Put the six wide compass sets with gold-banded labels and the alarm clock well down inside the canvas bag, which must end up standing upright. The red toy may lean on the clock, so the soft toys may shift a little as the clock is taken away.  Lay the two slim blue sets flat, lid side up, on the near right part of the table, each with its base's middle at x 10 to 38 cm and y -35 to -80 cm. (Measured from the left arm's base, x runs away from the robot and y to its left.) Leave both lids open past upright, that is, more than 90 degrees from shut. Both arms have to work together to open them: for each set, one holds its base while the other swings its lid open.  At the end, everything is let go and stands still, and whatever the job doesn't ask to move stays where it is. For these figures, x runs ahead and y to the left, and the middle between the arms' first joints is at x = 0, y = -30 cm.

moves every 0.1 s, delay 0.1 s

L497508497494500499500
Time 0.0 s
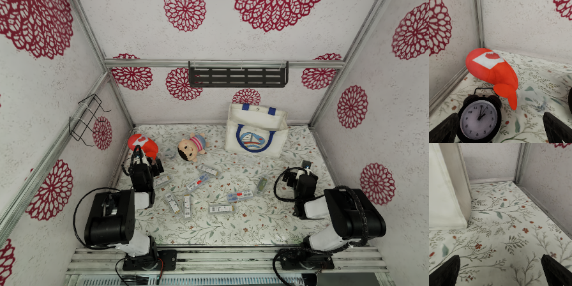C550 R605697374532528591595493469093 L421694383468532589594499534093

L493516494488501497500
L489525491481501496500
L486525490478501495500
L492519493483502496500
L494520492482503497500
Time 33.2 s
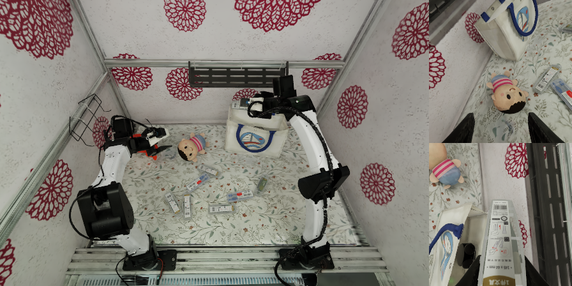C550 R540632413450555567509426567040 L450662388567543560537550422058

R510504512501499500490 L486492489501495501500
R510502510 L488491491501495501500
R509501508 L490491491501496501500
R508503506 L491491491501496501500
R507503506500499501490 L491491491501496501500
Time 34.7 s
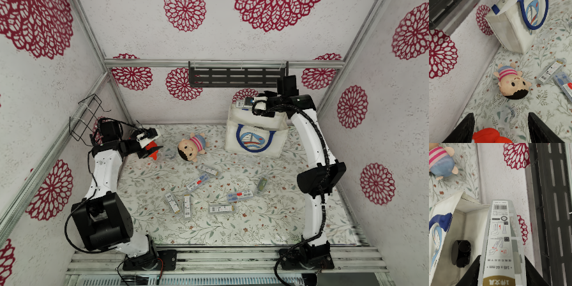C550 R545636419450555567509426567040 L442658384560544567543552426058

L500502500
hold
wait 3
R502513505499500496490
R503528510498501491490
R504532511497501490490
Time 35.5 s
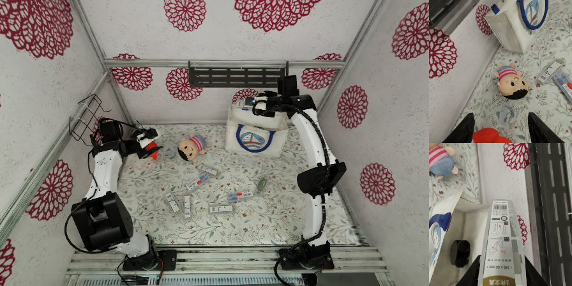C550 R545636420450555567508426566040 L442658384560544567544552426058

R507542514495501488490
R510548514494501486490
R512550514494501485490
R518543510493500492490
R522535507491498499490
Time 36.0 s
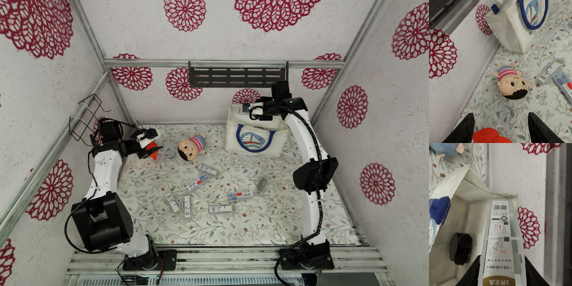C550 R546650425456563564498428569040 L442658384560544567544552426058

R524528505490497509490
R520526503488496516490
R511528500486494520490
R502530500485494523490
R494540500482495523490
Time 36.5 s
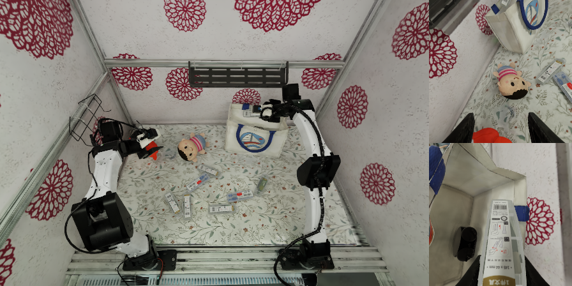C550 R557657429448562559505434575040 L442658384560544567544552426058

R492547501480496523490
R489552500480499515490
R488555499481501508490
R488554498482503502490
R488553497484504497490
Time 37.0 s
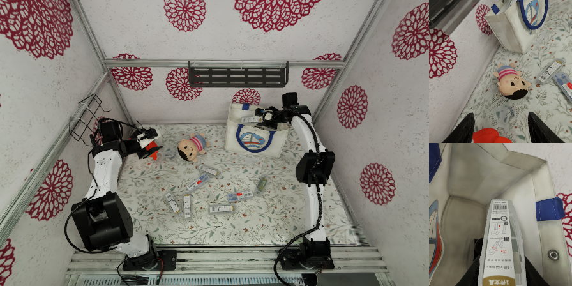C550 R558673432436561547515449585040 L442658384560544567544552426058

R488554497485505493490
R489546496488505492490
R492546496489506489490
R495548497489507487490
R498551497490507487490
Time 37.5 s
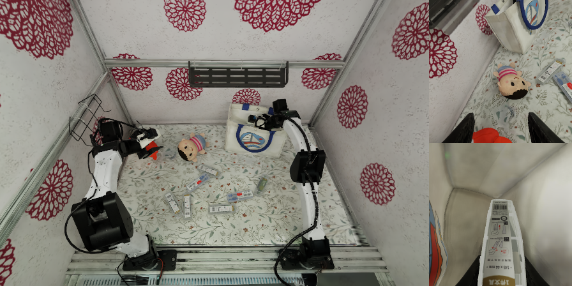C550 R554687434442569543514457589040 L442658384560544567544552426058

R499553497489507487490
R501541494490506490490
R506535493490505492490
R509530491490505494514
R511527491490505495510
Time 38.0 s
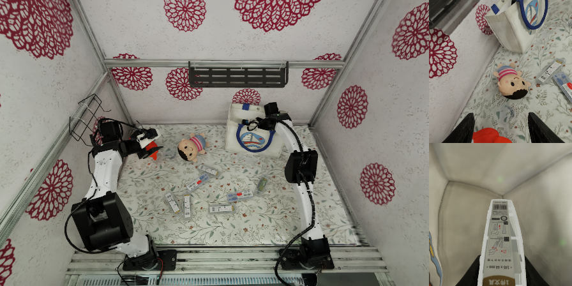C550 R549695435449574543512457589040 L442658384560544567544552426058

R511527490490505495509
R510526490490504496500
R508525490491504496500
R507524490491503497500
R507507489493501502500
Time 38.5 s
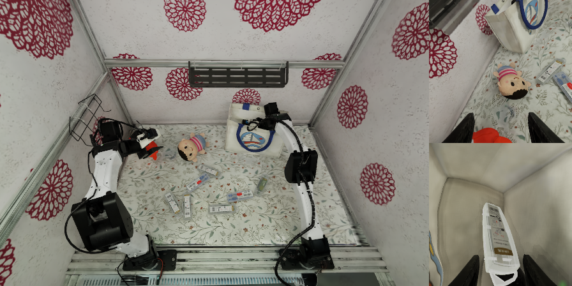C550 R550696435451576543513458590050 L442658384560544567544552426058

R507487489496498507500
R505456490502495514500
R502428492508492520500
R500405492516489521500
R495408494518490517500
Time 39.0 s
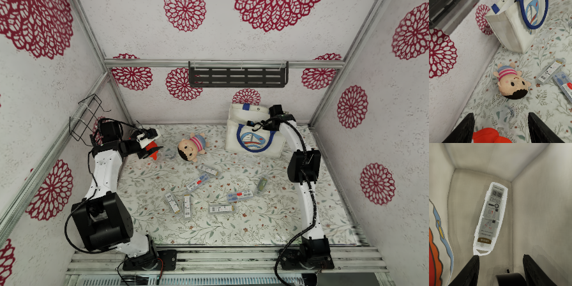C550 R557698432447577537518468593050 L442658384560544567544552426058

R490416497519491512500
R485429500518491509500
R486419499522489510500
R487426499520490509500
R487428499520491508500
